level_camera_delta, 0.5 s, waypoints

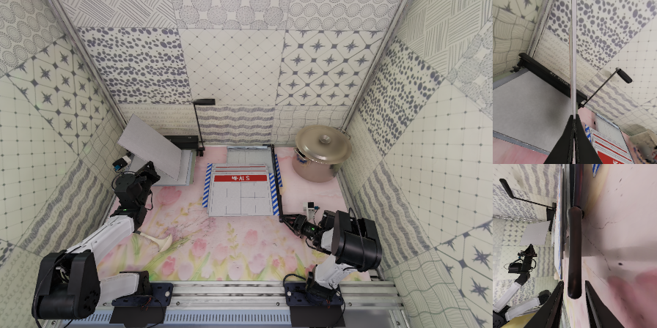R 177 840 388, -79 27 55, 31 95 -1, 32. L -375 647 528, -8 10 99, 80 -59 13, 2. Camera 888, 1 77 64, 100 -1 0

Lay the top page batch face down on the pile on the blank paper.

R500500500500500500499 L470534516506496421498
